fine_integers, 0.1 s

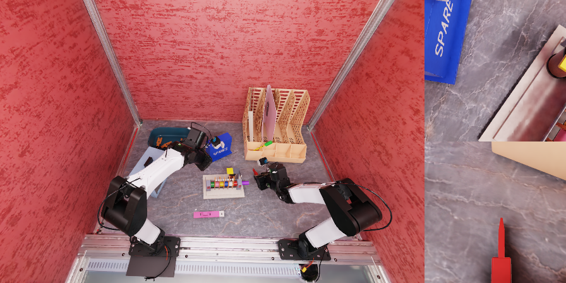R 329 -166 32, 67 28 -68, 39 -92 0, 35. L 329 99 162, 38 -42 -82, -77 -64 -2, 17. Camera -135 86 872, 63 0 -77, 2 -100 2
32922,-16584,3156,-26919,-5381,-11681,3543,32922,9910,16210,25280,-11913,8031,1732

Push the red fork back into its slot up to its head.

33756,-16492,2290,-26870,-5188,-11807,2816,27615,10578,14453,24404,-14058,6694,2334
